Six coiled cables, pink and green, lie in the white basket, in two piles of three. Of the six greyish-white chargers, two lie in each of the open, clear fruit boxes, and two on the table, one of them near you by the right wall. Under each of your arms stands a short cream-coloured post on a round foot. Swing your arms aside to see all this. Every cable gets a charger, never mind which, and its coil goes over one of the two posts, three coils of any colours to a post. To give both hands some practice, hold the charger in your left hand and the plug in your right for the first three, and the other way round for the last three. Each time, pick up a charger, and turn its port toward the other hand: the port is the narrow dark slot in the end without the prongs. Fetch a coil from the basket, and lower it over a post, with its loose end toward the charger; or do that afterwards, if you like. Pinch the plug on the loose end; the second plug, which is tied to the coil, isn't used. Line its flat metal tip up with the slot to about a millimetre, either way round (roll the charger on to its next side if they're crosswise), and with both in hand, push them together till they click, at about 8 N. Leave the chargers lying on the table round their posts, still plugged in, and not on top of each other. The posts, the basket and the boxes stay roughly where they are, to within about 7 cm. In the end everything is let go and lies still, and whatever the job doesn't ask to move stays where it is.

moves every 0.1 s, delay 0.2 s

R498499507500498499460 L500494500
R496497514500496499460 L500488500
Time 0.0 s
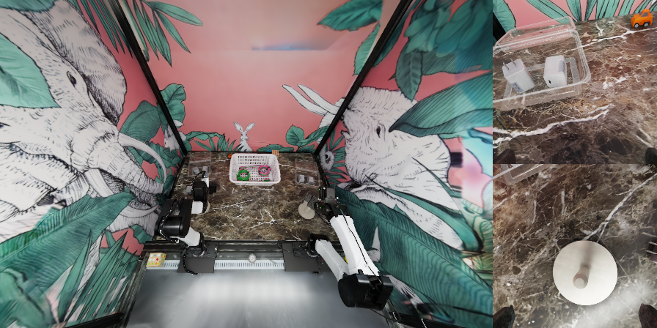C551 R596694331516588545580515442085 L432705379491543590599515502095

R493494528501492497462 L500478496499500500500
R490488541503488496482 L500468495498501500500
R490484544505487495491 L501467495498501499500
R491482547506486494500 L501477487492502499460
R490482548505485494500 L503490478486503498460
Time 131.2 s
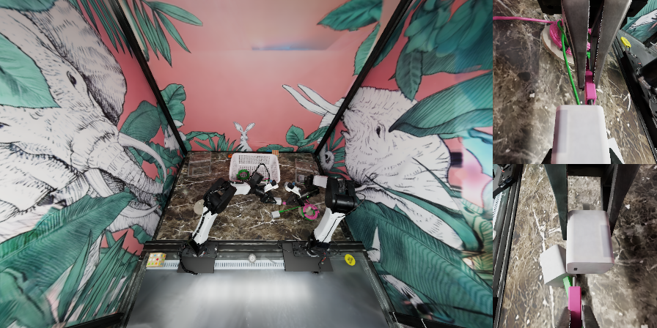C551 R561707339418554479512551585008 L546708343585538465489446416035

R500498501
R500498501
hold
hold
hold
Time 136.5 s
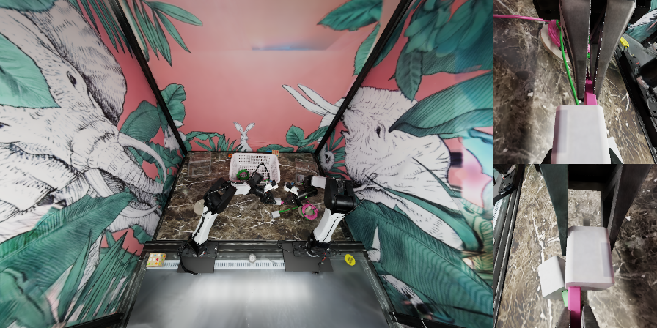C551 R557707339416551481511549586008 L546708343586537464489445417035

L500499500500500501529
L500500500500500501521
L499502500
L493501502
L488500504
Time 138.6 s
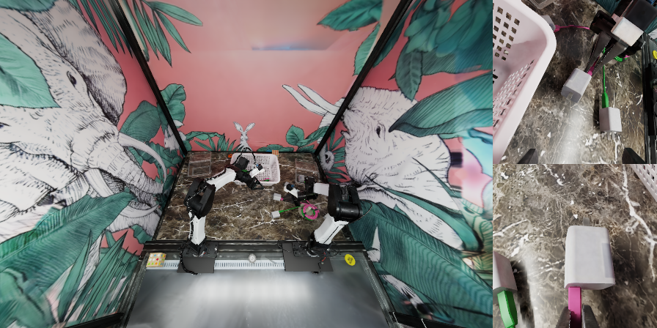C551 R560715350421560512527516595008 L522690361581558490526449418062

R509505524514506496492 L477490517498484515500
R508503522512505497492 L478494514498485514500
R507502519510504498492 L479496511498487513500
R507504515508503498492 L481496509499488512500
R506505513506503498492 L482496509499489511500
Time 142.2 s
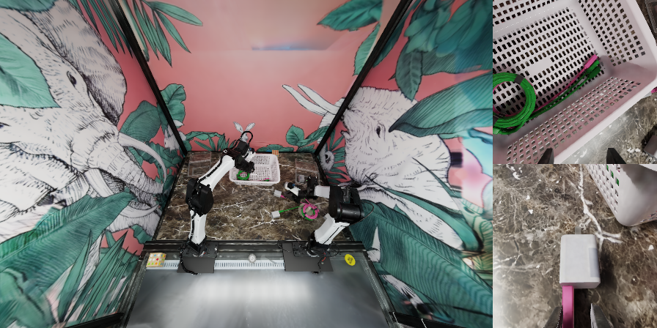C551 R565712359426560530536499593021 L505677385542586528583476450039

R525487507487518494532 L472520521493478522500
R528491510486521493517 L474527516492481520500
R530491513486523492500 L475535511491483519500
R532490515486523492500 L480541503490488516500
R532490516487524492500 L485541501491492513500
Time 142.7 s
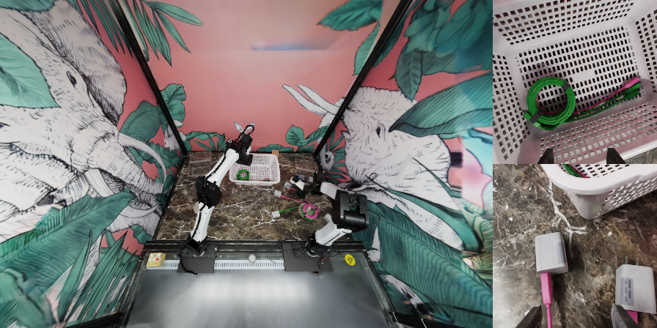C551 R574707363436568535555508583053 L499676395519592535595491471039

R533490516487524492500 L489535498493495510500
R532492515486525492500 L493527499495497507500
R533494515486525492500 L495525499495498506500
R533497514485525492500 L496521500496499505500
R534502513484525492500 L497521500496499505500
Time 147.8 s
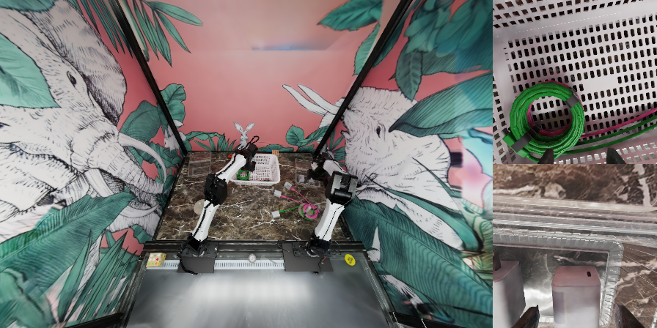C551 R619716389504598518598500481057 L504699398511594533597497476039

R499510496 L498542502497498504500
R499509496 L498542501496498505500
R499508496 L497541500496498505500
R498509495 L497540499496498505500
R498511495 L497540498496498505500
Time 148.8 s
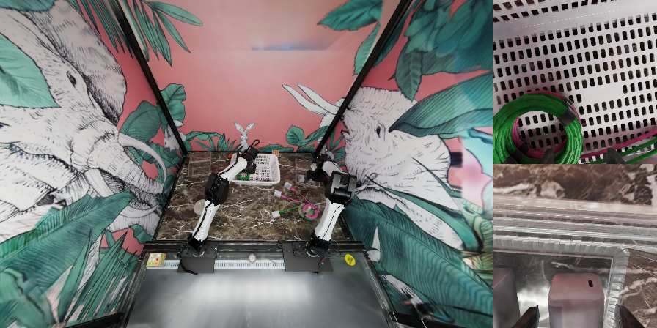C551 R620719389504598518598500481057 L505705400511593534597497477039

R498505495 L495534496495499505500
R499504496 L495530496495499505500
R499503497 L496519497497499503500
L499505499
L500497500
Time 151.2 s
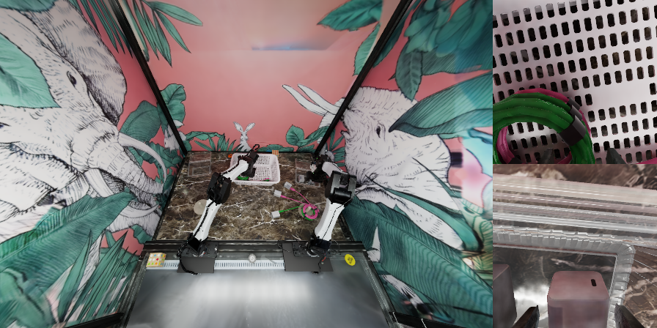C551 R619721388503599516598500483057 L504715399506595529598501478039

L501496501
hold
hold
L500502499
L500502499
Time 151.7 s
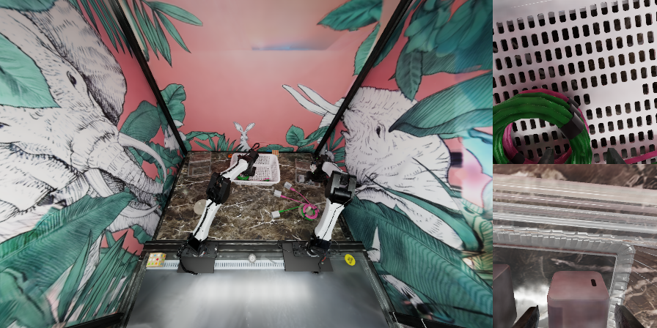C551 R619721388503599516598500483057 L504713399507595531598500478039

L500502499
L500502499
L500502499
L500502499
L500502499
L500502499
L500503500
L500504500
L500504499
L500504499
L500504500
L500504500
L500504500
L500504500
L500504500
L500504500
L500503500
L500502500
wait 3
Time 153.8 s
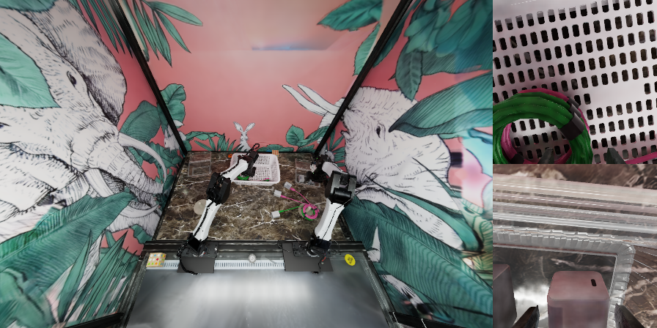C551 R619721388503599516598500483057 L504713399507595531598500478039

R500500500500500500460 L500502500500500500470
R500501500500500500460 L500502500500500500470
R500500500500500500479 L500501500500500500485
R500500500500500501484 L499501500499500500495
R500495500500500501484 L499501500499500500495
R500489500500500500484 L500501500500500500495
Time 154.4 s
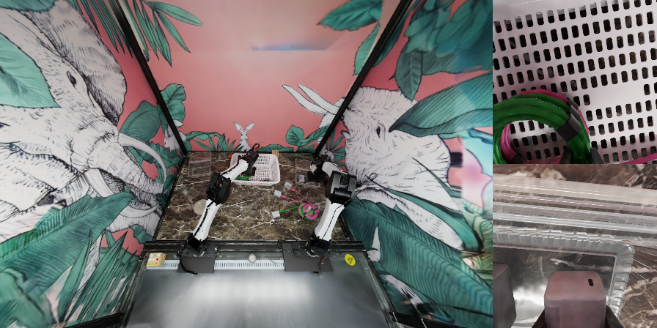C551 R619721388503599516598499482035 L504713399507595531598500478014

R500474500 L500497500500500500504
R500459500 L499493500
R500460502 L500493500
R500450503503500499490 L499478499
R499442500503499499490 L499463499
R495440499506497498490 L499450500
R492443498508495496490 L498447498
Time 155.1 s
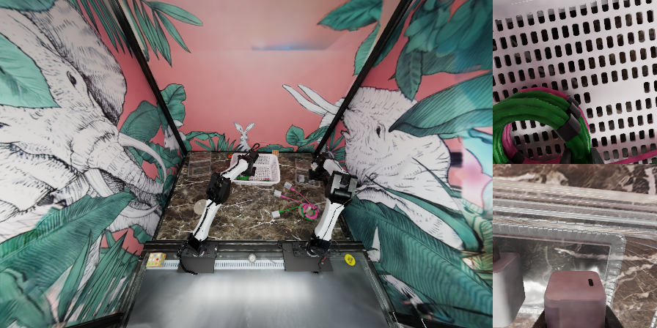C551 R619712387502599513598500483035 L504707400507595531598500478014

R489450494508494495490 L495455494499499501500
R483463491509491493490 L490465488497498502500
R477475488509488491490 L487473484496498502500
R475480489511487490490 L485475483497497502500
R477478496514486489490 L484469484499496501500
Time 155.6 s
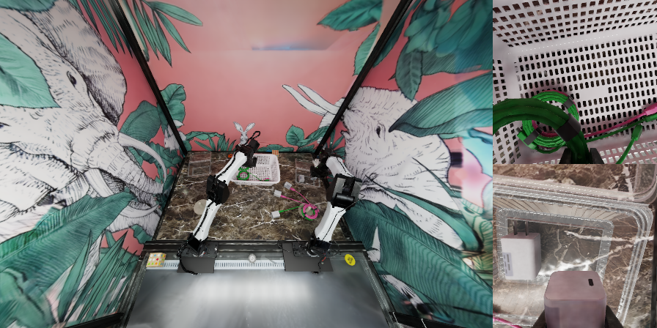C551 R615703383505598516599496488035 L504687400511592537598497478014

R480475501517486488490 L483454486504495498500
R481475503518486488490 L482440488508495496500
R488475507516490490490 L486446491508496496500
R487476507516490490490 L483449490508495497500
R485478505517489489490 L480457489506494498500
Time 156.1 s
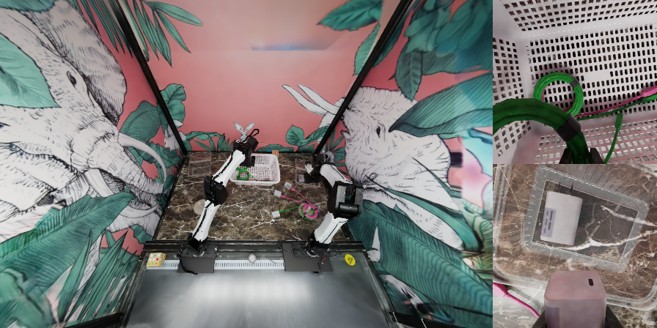C551 R604703376512596526599486505035 L501675395511592538598496481014

R481479501516488489490 L477459488505494499500
R477477500518485488490 L469462482502492500500
R476475502520485488490 L462466477499490502500
R481476503518487489490 L464473479498490502500
R481476505518488490490 L461483475496489504500
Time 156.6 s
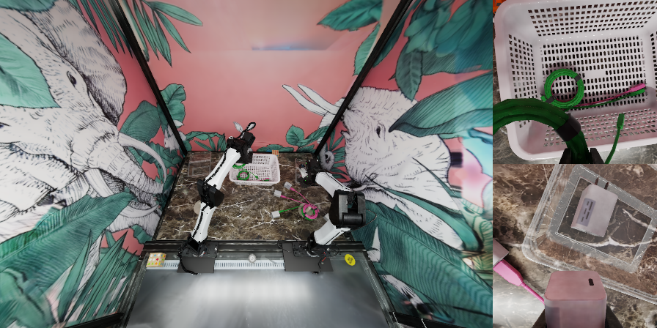C551 R596704371517592536595475518035 L495664390511591540599494487014

R482476507519488490490 L459490472494489505500
R480478503518488490490 L457493470493488505500
R478477502519487489490 L457496471495488504500
R478475504519487489490 L457500472497488503500
R478475504519488490490 L459503473499488503500
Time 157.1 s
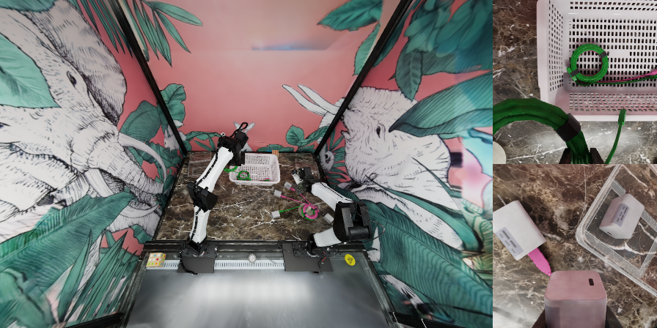C551 R588705366520585548587462531035 L482662380502595532600498499014

R478475504519488491490 L464506480503489501500
R478476503519489491490 L467510485506489500500
R478476502519489491490 L468515486506490500500
R477476502519489491490 L470516489507490500500
R477475502519489492490 L471517491508490500500
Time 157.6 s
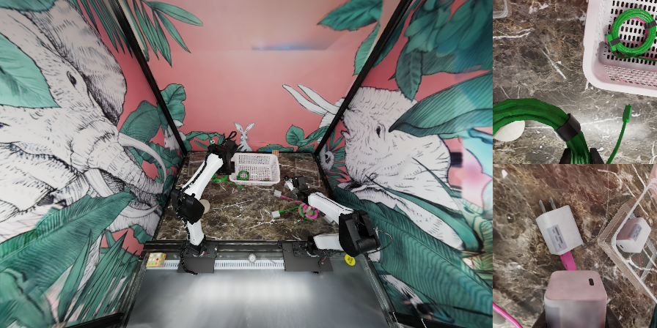C551 R578705361519577561575448542035 L467670367496597525599502511014

R477475502520489492490 L471518491507490500500
R484474506517493495490 L479509498507492500500
R484474505517493496490 L478508498507492500500
R481474504518493496490 L477512495507492500500
R476476499518490495490 L470520487505491501500
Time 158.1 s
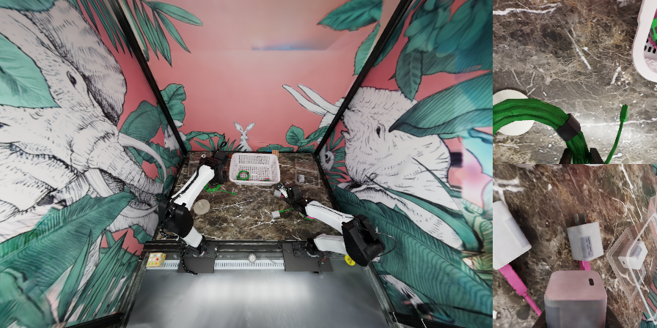C551 R571705358517569571561436547035 L458679361494596526598501521014

R482477503515493497490 L477511492505493501500
R483475504516494497490 L478510495505493501500
R480474503517493497490 L477513494506493501500
R474477498518490495490 L470521487504491501500
R481476501515493498490 L477513491504493502500
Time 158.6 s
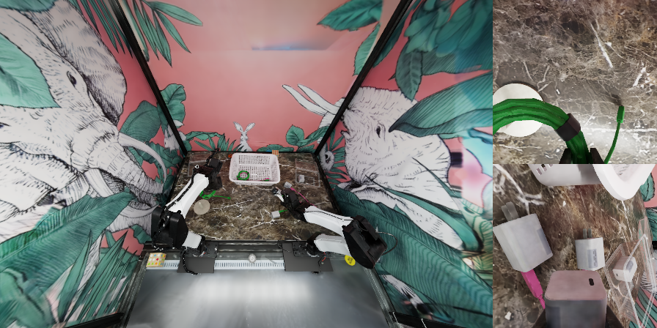C551 R563705354513561578548427549035 L449688354492596527596500529014

R481475502516493498490 L479513495505494502500
R477474500517492497490 L479516495505495501500
R474477497517491497490 L476520491504494502500
R470478494518488495490 L479517493503495502500
R468479493519487494490 L485513498504497501500
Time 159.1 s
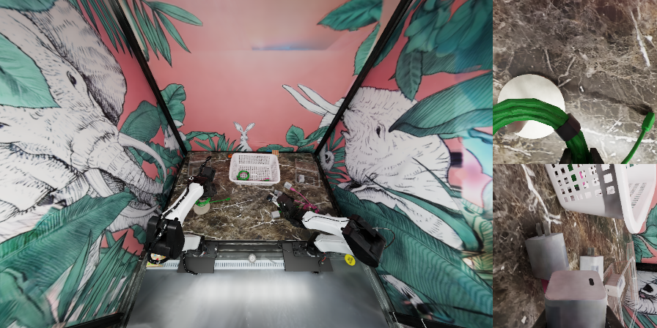C551 R555705350505552585532419548035 L439698347489596525592501539014

R464479490520486493490 L490506503504499501500
R465477492519487495490 L493501504504500501500
R471474496518491498490 L497496506504501501500
R476472499516493501490 L497496504503501501500
R480474499515495502490 L497497502
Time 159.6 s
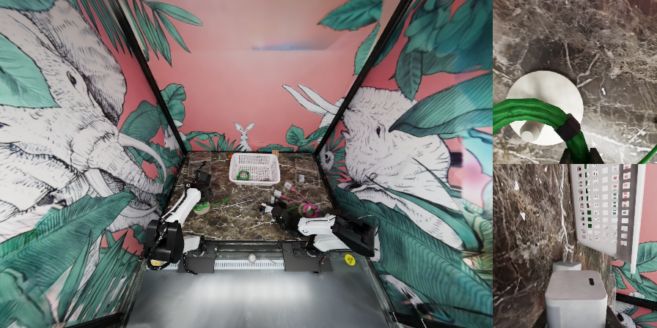C551 R543706344493541591508410542035 L436702346488595527591500541014

R482477498513495502490 L497498502
R484479498511496502490 L497498501
R486479499510497503490 L498498501
R488479500509498505490
R489481500508498505490
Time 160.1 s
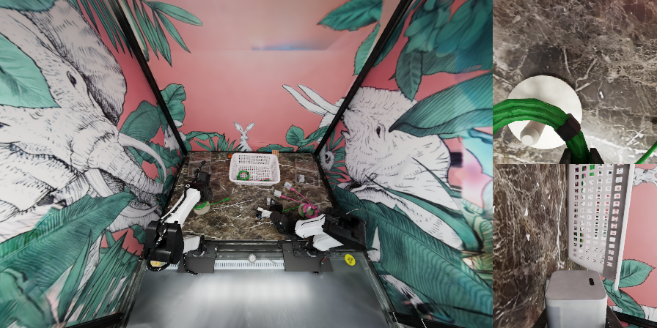C551 R537705342487534593499406534035 L436701347488595529591500541014

R489482499508498504490
R488482498508497504490
R490483499507498505490
R493483501506500506490
R494482502505501506490
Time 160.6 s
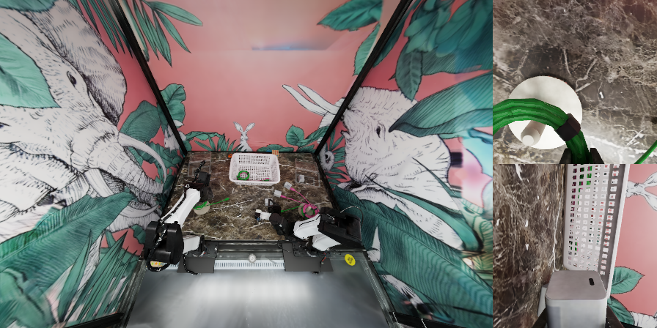C551 R535704341483531594494405530035 L436701347488595529591500540014

R495483502505501506490
R495483502504501507490
R495483502504501507490
R495485502504501506490
R495486502503501506490
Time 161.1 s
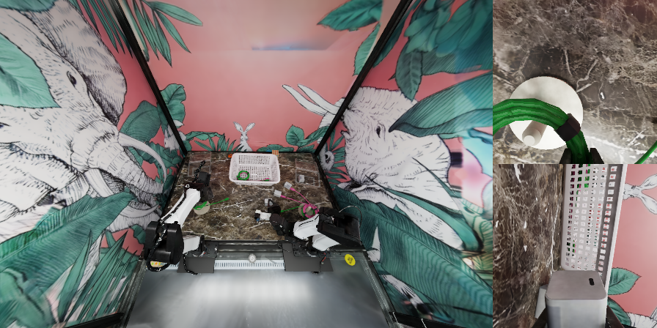C551 R534704341483529594495404529035 L435701347487595529591500541014

R496489502502501505490
R497492502501500503490
R497496501
R498499500
hold
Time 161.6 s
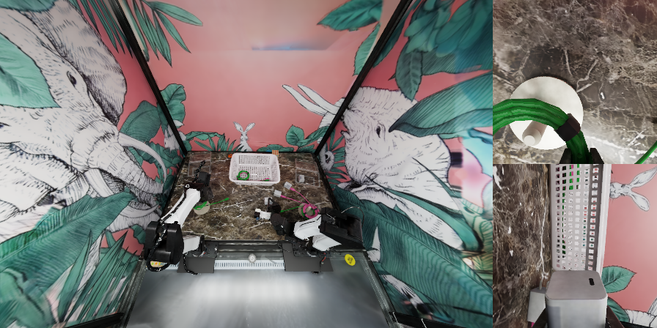C551 R533700341482525595500403526035 L435701347487595529591500541014

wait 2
R500502500
R500502500
R500502500
R500502500
R500502500
R500502500
L500503500
L499505500
L499514499
L498522499
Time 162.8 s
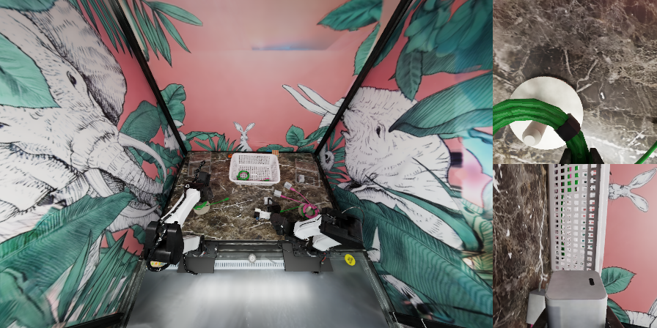C551 R533700341482526595500403526035 L435701347487595529591500541014

L499532499
L499535500
L500531502
L500526504
L501522505
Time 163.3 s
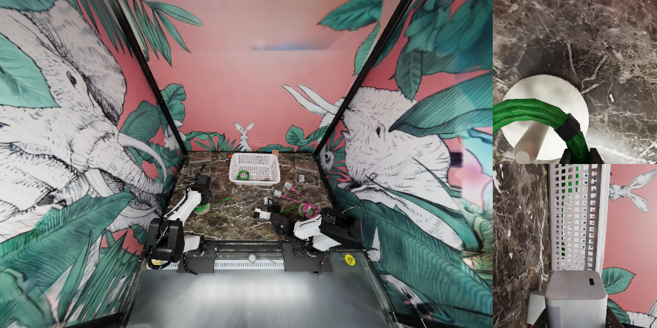C551 R533700341482526595499403526035 L435711345487595527591501541014

L501520504
L501519502
L501517500
L501514500
L500515499
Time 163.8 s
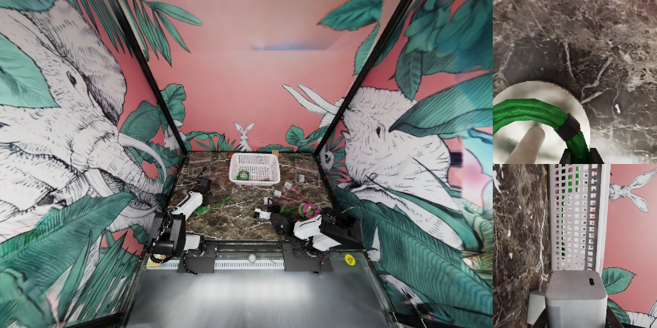C551 R533700341482526595499403526035 L435715347487595529591500541014

L500516499
L500517497
L500514497
L500510497
L500508498
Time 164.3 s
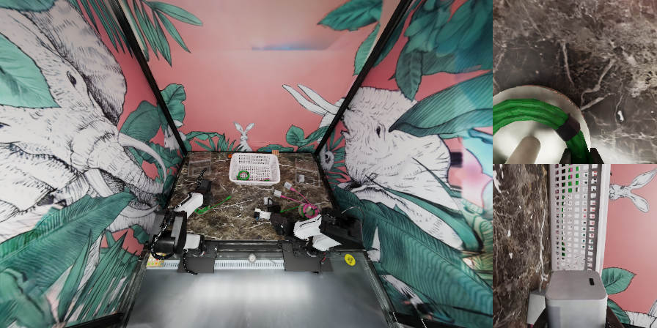C551 R533700341482526595499403526035 L435718347487595530591500541014

L500509497
L500509496
L500509496
L501507496
L501504498
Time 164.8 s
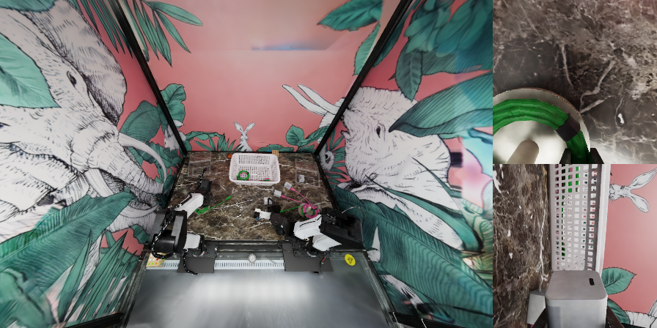C551 R533700341482526595499403526035 L435719347487595530591500541014

hold
hold
hold
hold
L501500499500500500514
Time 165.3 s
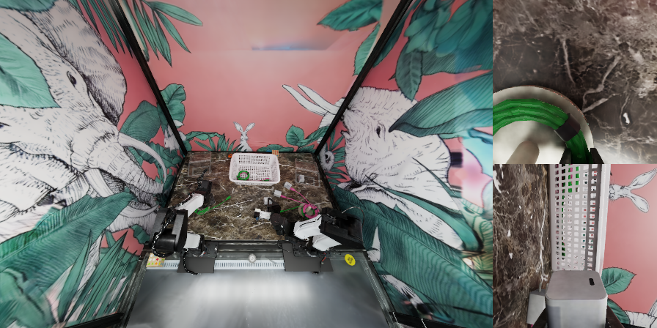C551 R533700341482526595499403526035 L435720347487595529591500541014

L501500499500500500513
L501500499500500500509
hold
L500494499
L500488499
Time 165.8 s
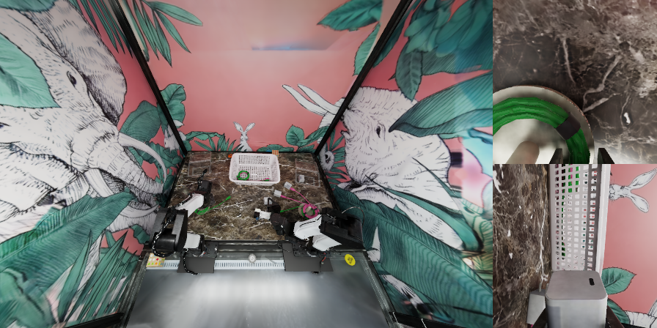C551 R533700341482526595499403526035 L435720347487595529591500541026

L500473499
L500458501
L504453505503503499500
L507459503504507499500
L512478498504513499512
L518491499505519499512
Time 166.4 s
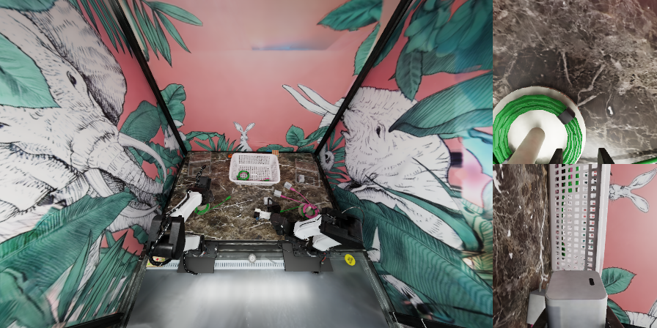C551 R533700341482526595500403526035 L435708348488593533592498539029

L523498503508523498507
L525503506510525497500
L526502511513526497500
L528499515515527496500
L529497518517528496500
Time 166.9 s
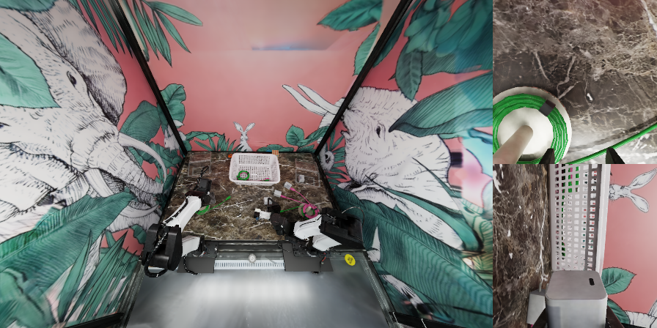C551 R533700341482526595500403526035 L441710347499591541599495514038

L530496519517528496500
L530495519518528496500
L531494519518529495500
L532494519518529495500
L532494518518529495500
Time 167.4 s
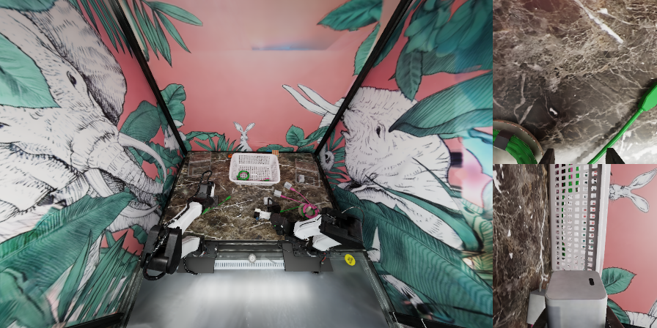C551 R533700341482526595499403526035 L449714349514586550599493486038

L532495518518529495500
L531496516518529495500
L532495517519529495500
L531493516519529495500
L529494516519528495500
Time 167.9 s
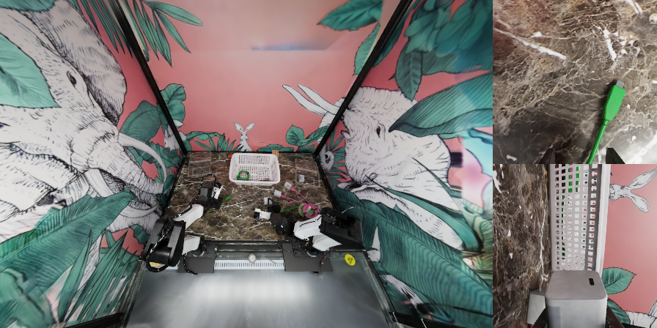C551 R533700341482526595499403526035 L458717352534577553588493454038

L527495515518526495500
L521493512515519495500
L516495510512514495500
L512495509510510496500
L509499507508508496500
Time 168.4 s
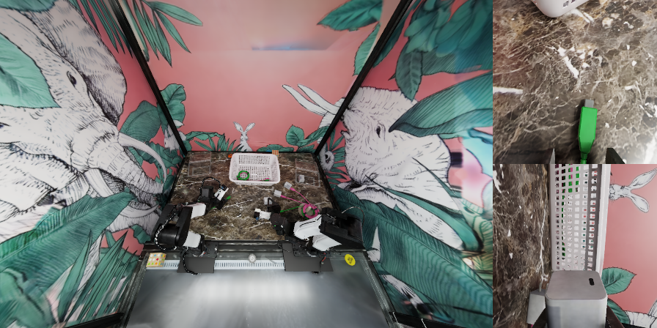C551 R533700341482526595499403526035 L465720355550569552574497432038

L508500505506506497500
L507498504506505496500
L507498505505504496500
L507500504505504497500
L506500504504504497500
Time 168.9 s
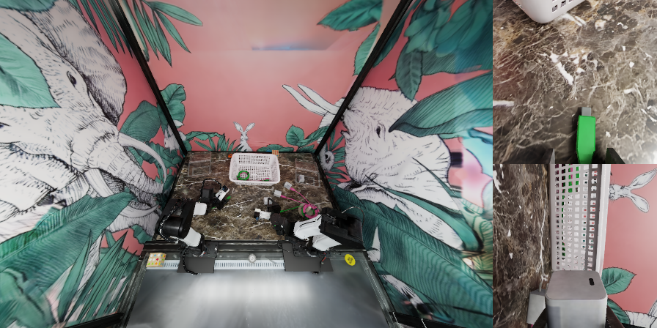C551 R533700341482526595499403526035 L466723356553567552571499430038

L505498503504503497500
L505498501502503497500
L504497500502503497500
L504498500501503497500
L504498500501503497500
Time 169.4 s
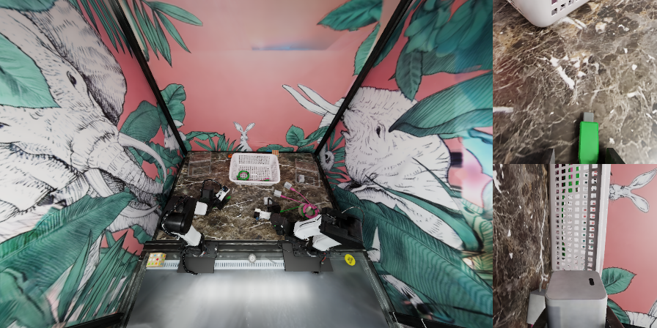C551 R533700341482526595499403526035 L466723357554565554571500429038

L504497500501502498500
L504498499
L503498499
L503498500
L502498501
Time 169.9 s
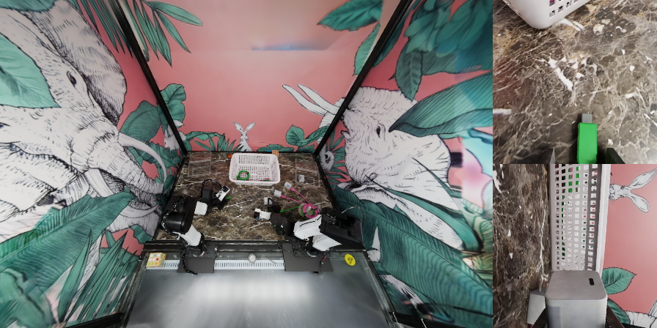C551 R533700341482526595499404526035 L467723357555564553570499428038

L501498501
L500498501
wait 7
R493500500501499499490 L500499501500500500462
R485501501 L500499501501500500462
R471499503502496498490 L500499501500500500484
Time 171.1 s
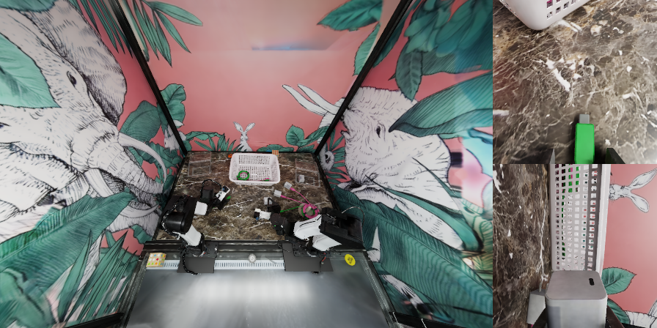C551 R533700341482526595499404526035 L467723356556564553569499428016

R457493505503494499490 L500499501500500500489
R456489505503494500490 L500500501500500500489
R454490504503493499490 L500500501500500500489
R453493503503493497490
R451497502503492495490
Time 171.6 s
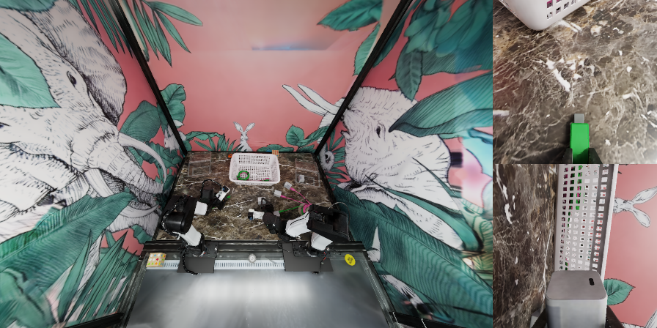C551 R519701343478526594494403525035 L467723356556564553569499428012

R450498502502491494490 L500497500500501499490
R450498502502491494490 L500494499500502499490
R450498502502491493490 L500491497500503498490
R449500500502490493490 L497487493499507497490
R449502499501490492490 L495485488497510495490
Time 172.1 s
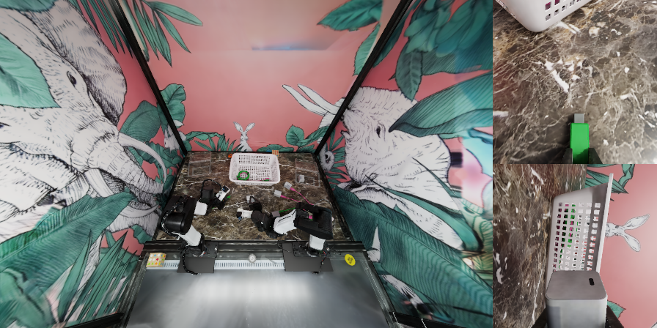C551 R503701346473525593489403522035 L467722356557563553569499427012

R454502498501491493490 L496487485496511495490
R457503496501493493490 L497487476493517492490
R459504494501494494490 L497488468491522490490
R468505493500495495490 L495486464490525488490
R478503494500496496490 L498486461491525487490
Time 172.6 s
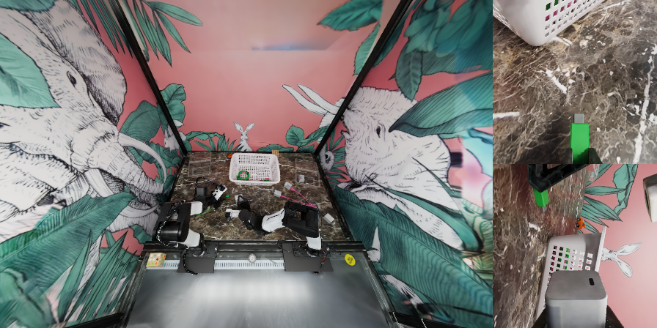C551 R486702347467525591482404520035 L463715354567560545560493420012

R487502496500498496490 L503490461491523488490
R491501497501498497490 L506495461489520488490
R492500497 L506495464490517489490
R494499497 L504493470491514490490
R494498497 L503492474492512490490
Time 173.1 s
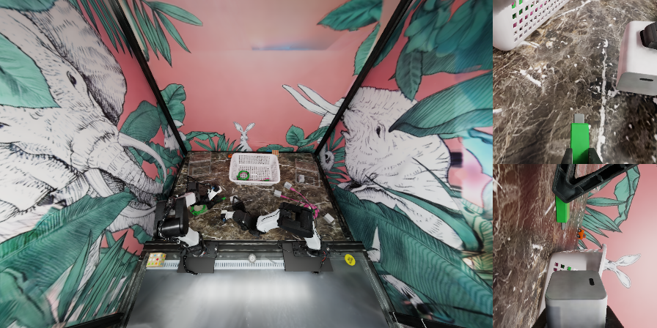C551 R481703346466526590479404520035 L460710346581554523537484408012

R494498497 L503492477493510491490
R494498497 L504494480493507492490
R495498498 L503494481493507493490
R496498499 L502493482493507492490
R498499500 L501493484492506492490
